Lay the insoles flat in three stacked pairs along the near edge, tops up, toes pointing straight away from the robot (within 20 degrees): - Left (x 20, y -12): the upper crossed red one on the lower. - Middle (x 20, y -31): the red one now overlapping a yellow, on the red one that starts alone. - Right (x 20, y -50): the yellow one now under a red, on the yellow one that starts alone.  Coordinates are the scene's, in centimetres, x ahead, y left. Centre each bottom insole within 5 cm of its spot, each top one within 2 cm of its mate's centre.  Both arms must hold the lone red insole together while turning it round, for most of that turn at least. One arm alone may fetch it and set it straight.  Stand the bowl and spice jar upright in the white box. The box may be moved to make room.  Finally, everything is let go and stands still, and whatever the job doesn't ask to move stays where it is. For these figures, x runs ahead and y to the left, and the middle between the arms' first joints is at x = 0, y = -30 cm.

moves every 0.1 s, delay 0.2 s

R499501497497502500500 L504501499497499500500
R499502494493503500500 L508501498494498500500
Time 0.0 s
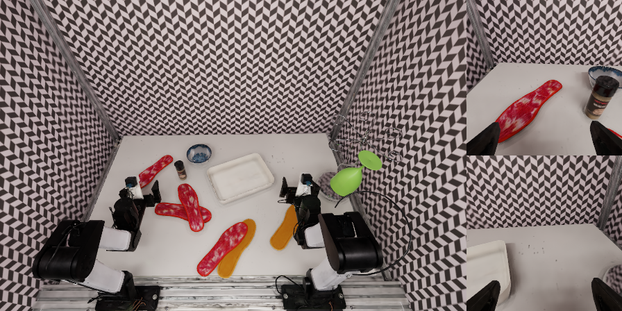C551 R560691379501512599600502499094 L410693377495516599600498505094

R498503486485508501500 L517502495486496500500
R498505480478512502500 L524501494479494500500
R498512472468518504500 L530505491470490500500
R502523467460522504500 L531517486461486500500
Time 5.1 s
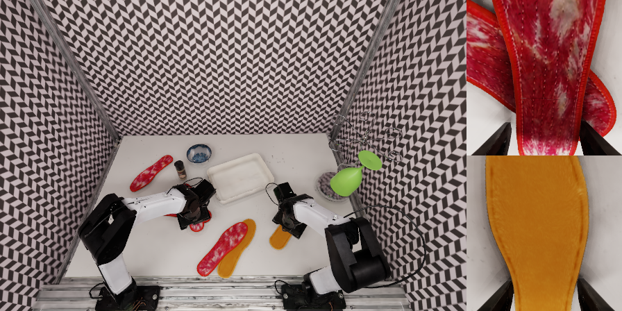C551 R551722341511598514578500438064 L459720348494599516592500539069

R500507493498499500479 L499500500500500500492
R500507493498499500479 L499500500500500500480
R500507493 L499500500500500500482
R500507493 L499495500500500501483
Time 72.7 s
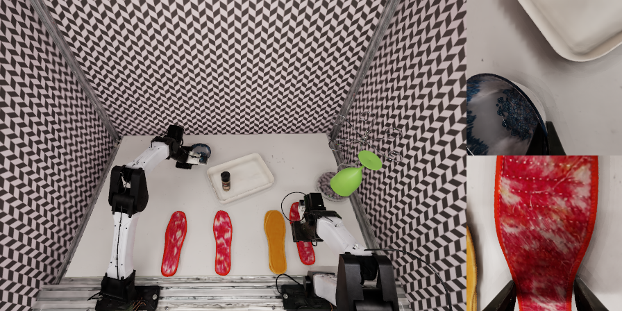C551 R564722333499598518600500503058 L455714415543586528478540411005

R500494494497500500483 L499463499
R495483494498500500483 L503446498
R490471495 L507433499503500498495
R475463495 L522437491503499498496
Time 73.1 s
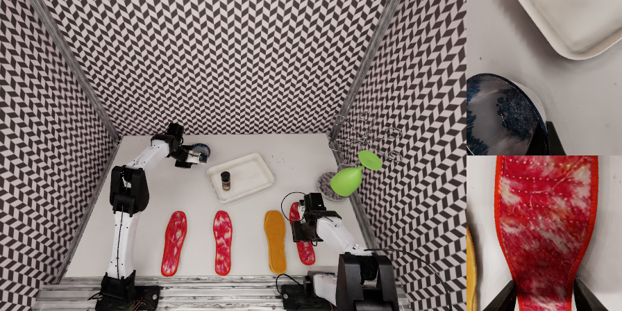C551 R564722332499599517600500503057 L454711415541588526478537410005

R461460497 L534447482501498498496
R444468493500504500490 L553464470499496499496
R436476489499508499490 L566465466501493498495
R431480489499511499490 L569462469505491497496
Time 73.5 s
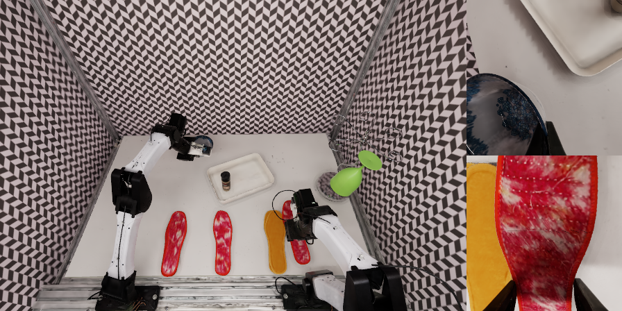C551 R553713331497599516600501510057 L461699413540588526479536409005

R431482492500514498490 L566459473507490496496
R438482496502515499490 L549455486510489495496
R444483499503515499490 L535455495510489494496
R460485501503514500490 L516456504510491494496
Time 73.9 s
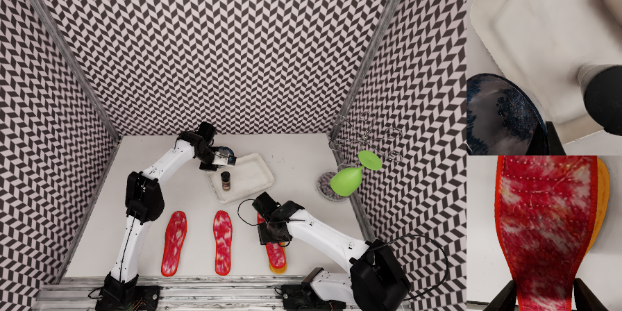C551 R529709326498599513599501514057 L485701400536591521480530407005

R473487502503512499490 L503456510510493494496
R488489503503509499490 L499456513511496494496
R496491503503507499490 L500456512511498494496
R500492504503505499490 L501455512511498493495
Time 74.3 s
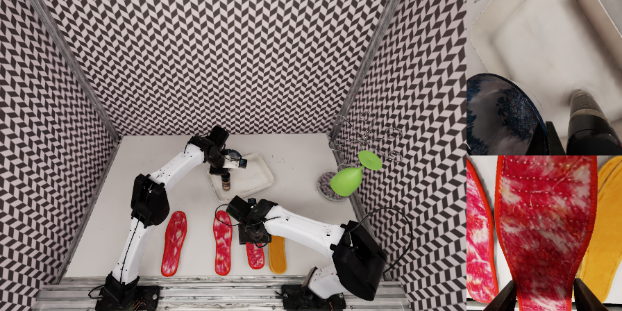C551 R514707325498599513600501506057 L492701397534591523485530406005

R501492504503503499490 L501456511511499493496
R501492503503502499490 L501457510510499493496
R500492504503502499490 L500463508508499495496
R500492503503502499490 L499477506505500497496
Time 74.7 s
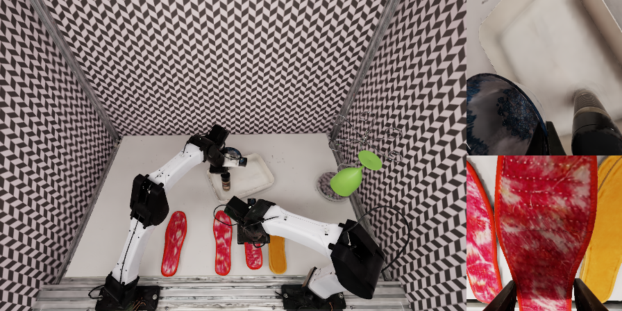C551 R514707325499599513600501503057 L492697398535590527487533407005

R499494503 L499493503
R500497501 L499506500
L499509498
L500509498
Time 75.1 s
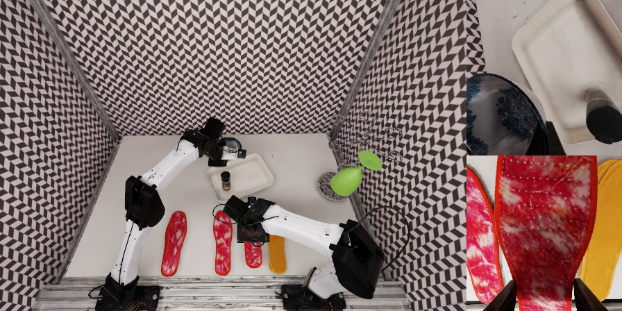C551 R514705326500599516600500501057 L492688400539586534490541409005

L500509498
L500508498
L500508498
L500508498
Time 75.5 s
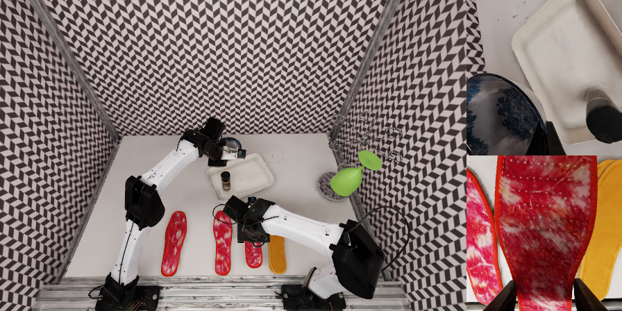C551 R514705326501599516600499501057 L492688400539586534490541409005

L501507499
L501507500
L501507499
L501506500
L501503500
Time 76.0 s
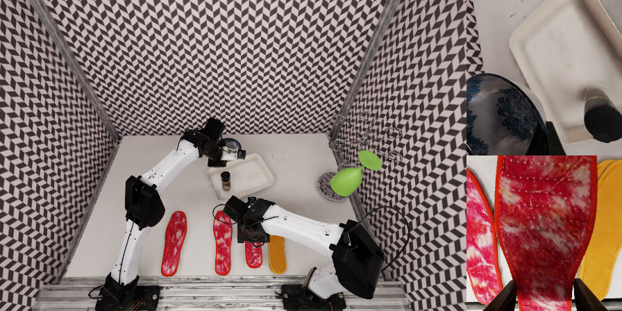C551 R514705326501599516600499501057 L492689400538586533489540409005

hold
hold
hold
hold
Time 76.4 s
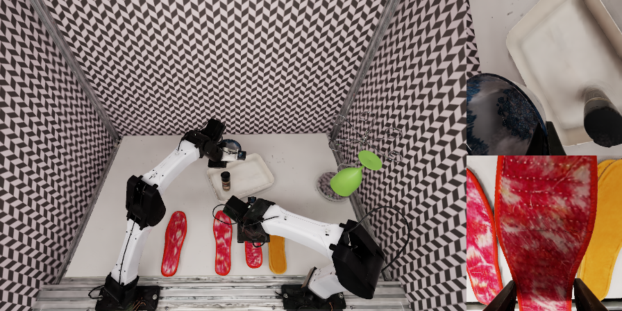C551 R514705326501599516600499501057 L492690400538587532489539409005

L505499498500499499495
L510500496
L522501491500497499496
L533503486500496499496
L547505481501495500496
L553506478501493500496
R495501499 L545512483501492500496
R491503499 L533518487501491500496
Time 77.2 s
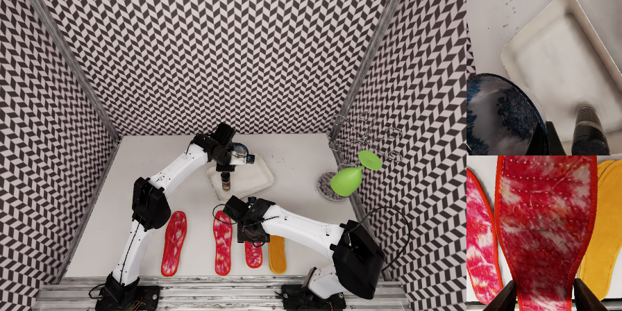C551 R514705326501599516600499501057 L502692395538587532489538408005

R478506499 L516529495501491500495
R470511498499500499490 L508537502502492500496
R458516498 L501542505502493500496
R452519499499500499490 L501535507503495499496
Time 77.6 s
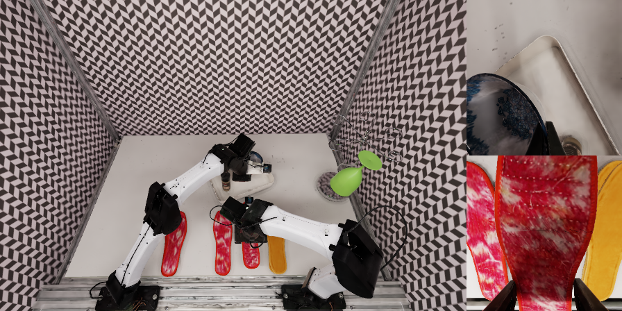C551 R510704325499599516600500503057 L514699388537587532491537408005

R453520500 L503523510505496497496
R458521501 L504515510505497497496
R471524501 L504509509505497497496
R480526502501503499490 L502507507504497498496
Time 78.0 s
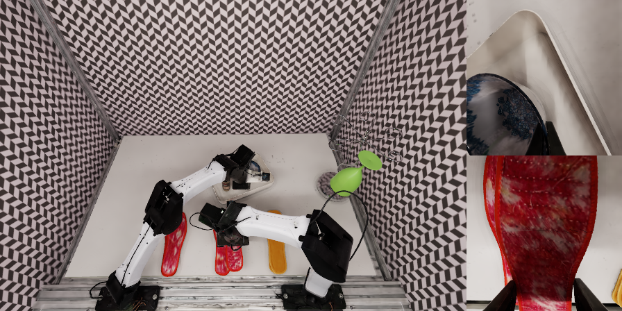C551 R495708324499599515600500507057 L514711388535588531493536407005

R491527502501503499490 L500506505503497499495
R496526503 L499505503502497500496
R499523503 L499503503501497500528
R504523501500501497490 L498503502501497500528
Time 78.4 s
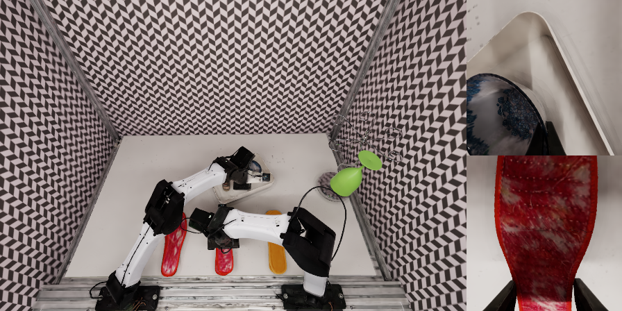C551 R488713323498599515600501506057 L515713389537587533494538408005

R506521500500501496490 L497504502501497501519
R507518500500501496490 L496506499500497502500
R507517500500501495523 L495501497499497502500
R508516499499501495523 L495495495498498502500
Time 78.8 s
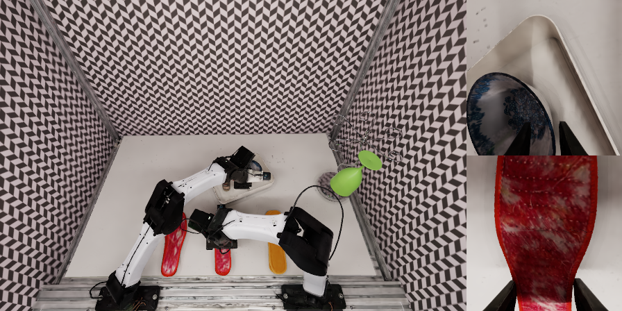C551 R487715324496599516600503505057 L515712391537585536495541409031

R508516499499501495518 L495478492
R508515499499501495500 L496462488
R508509499499501496500 L494438487499498500500
R506500499 L492418485500497498500
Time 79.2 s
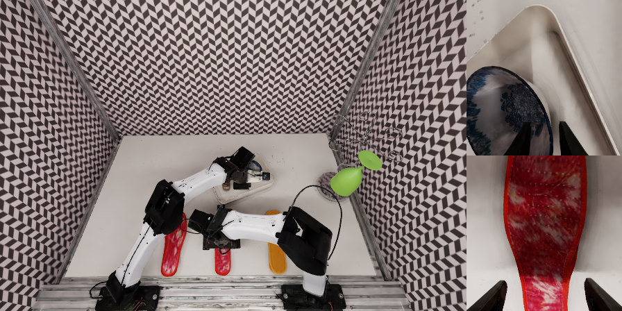C551 R487717324497599516600502505079 L514712390534587536497539408031

R506484503501501499500 L478412483499493496506
R509473506503501500500 L465416481497489495506
R520461516507500501500 L444438479494482494510
R528450525511499502500 L429461479491477493507
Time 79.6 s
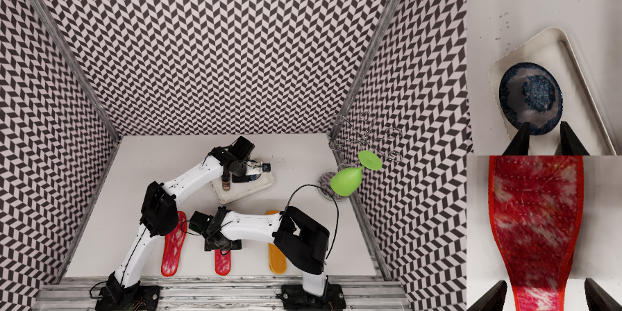C551 R489718324501599516600498505079 L512694388535586537501539408035

R544449538515499503500 L414485480489472491513
R558457542517497500500 L415491485492469487509
R566465544518496498507 L420491486496467484513
R563466546520494498507 L425487488499467481509
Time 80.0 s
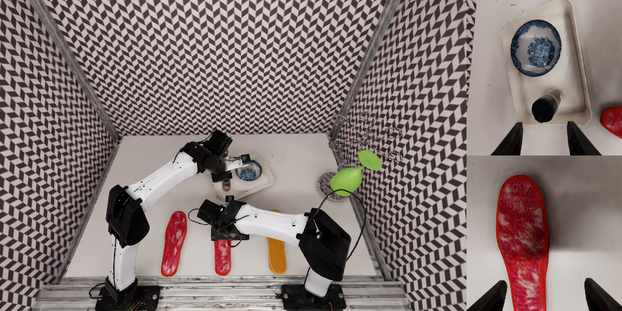C551 R497706332497597526600502502079 L489683381530588538525531408049

R558464548522493499506 L427485490501467480513
R556462550523492500500 L426485491502467479509
R554461551523492500500 L426488490504467480513
R553461551524491500500 L426490488504467481509
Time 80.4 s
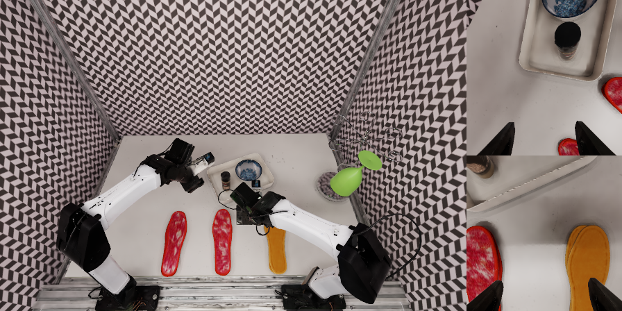C551 R519697345499591541600500501087 L460683375526586545560522423066

R545463546522490500500 L427491488506468481513
R537466542521488501500 L426492489507468482509
R521470533517488502505 L432493489508471483511
R510475526514488502505 L440493490508474485507
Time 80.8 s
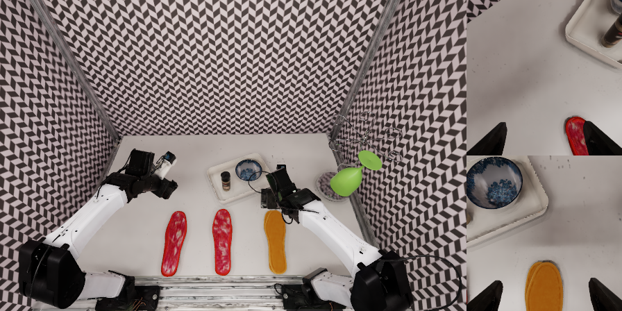C551 R540689359502582558600499499088 L433683370520580557587512452082

R498479517511489503500 L458493493507482488506
R493482511509491503500 L472494496506488491500
R493485507507493503500 L490495498505495494500
R494486506507495503500 L499496499503499496500
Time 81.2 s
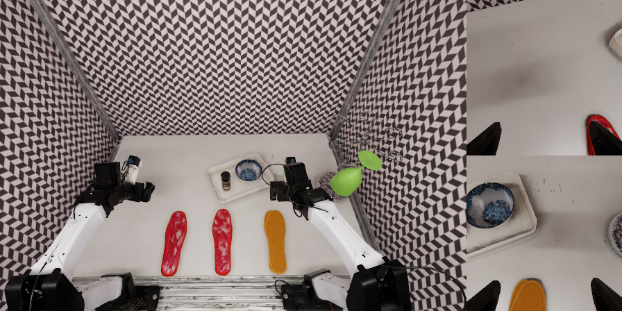C551 R547686366498577564600498505093 L412682367510574566598503481092

R495487505506496503500 L503496499503501497500
R495487505506497503500 L502495500503501498500
R496488504505497502500 L502496499
R497492503504498502500 L501496499
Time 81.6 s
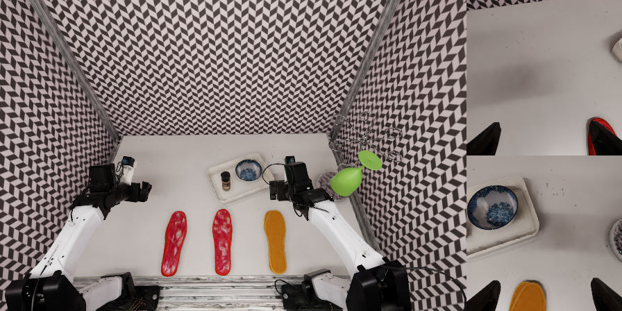C551 R546684367496575566600499508093 L410682366510573568599500485092

R499496502 L501497499
L501498500
hold
hold
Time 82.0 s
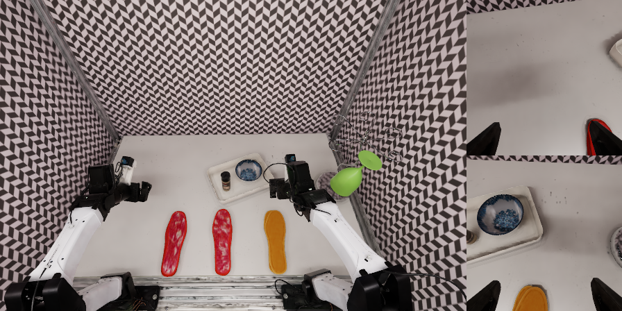C551 R545682368493572569600500510093 L410681366512571569599500484092

hold
hold
hold
hold
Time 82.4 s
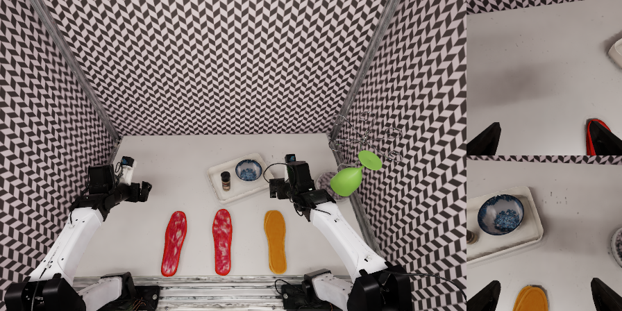C551 R545682368493572569600500510093 L410681366512571570599499484092

hold
hold
hold
hold
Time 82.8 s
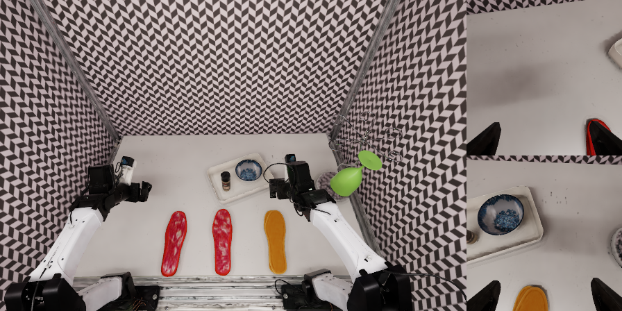C551 R545682368493572569600500510093 L410681366512571570599499484092

hold
hold
hold
hold
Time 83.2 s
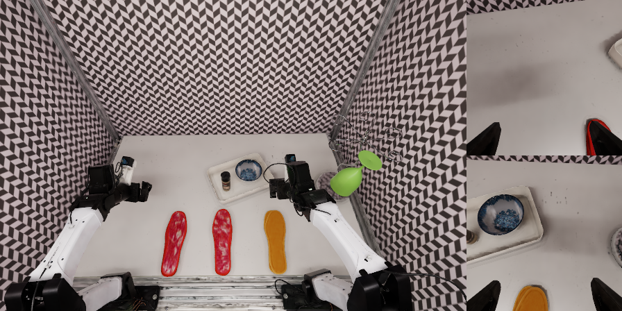C551 R545682368493572569600500510093 L410681366512571570599499484092

done
